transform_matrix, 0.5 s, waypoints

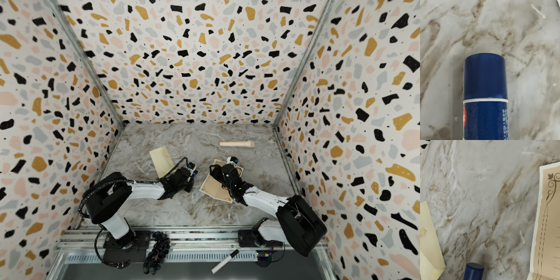R 304 -106 109, 75 42 -52, -13 -67 -73, 67. L 292 35 27, 59 -34 -73, -51 -86 -1, 24. Camera -126 -61 883, 64 -2 -77, -1 -100 1
right matrix: 0.654 -0.131 0.745 0.304 -0.612 -0.670 0.419 -0.106 0.445 -0.730 -0.519 0.109; gripper: 0.067
left matrix: 0.624 -0.507 0.594 0.292 -0.376 -0.862 -0.341 0.035 0.685 -0.010 -0.728 0.027; gripper: 0.024

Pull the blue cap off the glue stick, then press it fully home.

right matrix: 0.698 -0.239 0.675 0.295 -0.694 -0.458 0.555 -0.054 0.176 -0.856 -0.486 0.125; gripper: 0.060
left matrix: 0.576 -0.603 0.552 0.286 -0.440 -0.798 -0.412 0.041 0.689 -0.005 -0.725 0.082; gripper: 0.013
